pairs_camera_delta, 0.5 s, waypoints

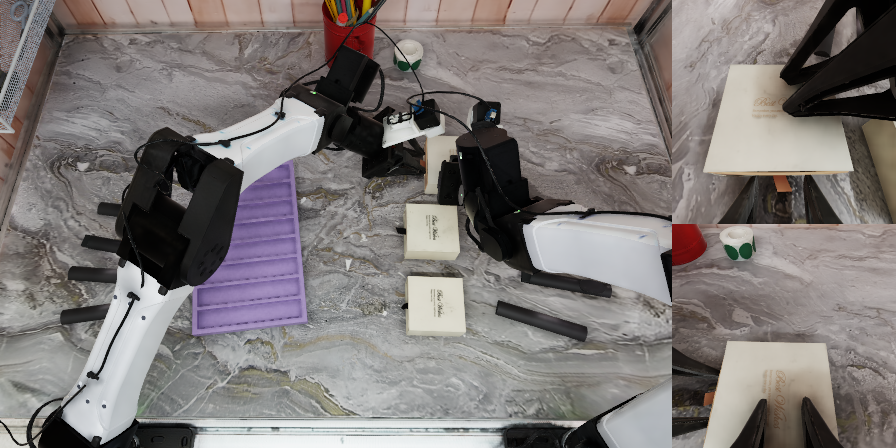R 201 -94 741, 3 -46 89, 100 3 -1, 27. L 133 -103 770, 83 28 49, -6 91 -42, 34. Camera 693, -1 -40 -92

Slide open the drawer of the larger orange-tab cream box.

R: position x=+9 y=+9 z=+5 rotation rx=-2.4 ry=+1.0 rz=-0.1 grip=-1 | L: position x=-19 y=+0 z=+2 rotation rx=-0.1 ry=-0.1 rz=-0.5 grip=-27
